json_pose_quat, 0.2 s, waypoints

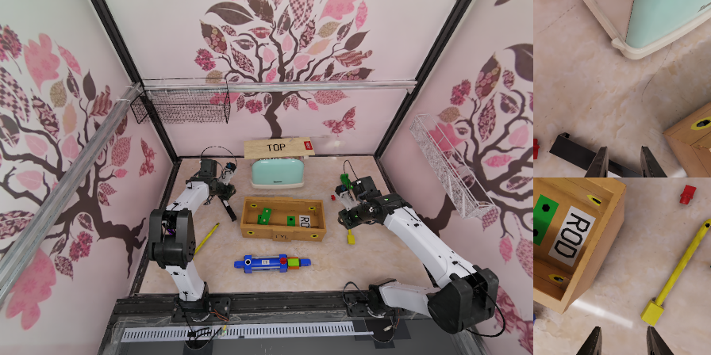R 259 -225 159, 33 15 -93, 39 -92 -1, 36. L 440 223 114, 47 -37 -80, -56 -83 5, 25. Camera -128 71 888, 64 -1 -77, -2 -100 -1
{"right": {"position": [0.259, -0.225, 0.159], "rotation": [0.041, -0.963, -0.194, -0.180], "gripper": 0.036}, "left": {"position": [0.440, 0.223, 0.114], "rotation": [0.117, 0.910, -0.269, 0.294], "gripper": 0.025}}

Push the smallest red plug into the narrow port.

{"right": {"position": [0.259, -0.225, 0.158], "rotation": [0.040, -0.962, -0.202, -0.182]}, "left": {"position": [0.464, 0.268, 0.118], "rotation": [0.112, 0.888, -0.233, 0.380], "gripper": 0.026}}
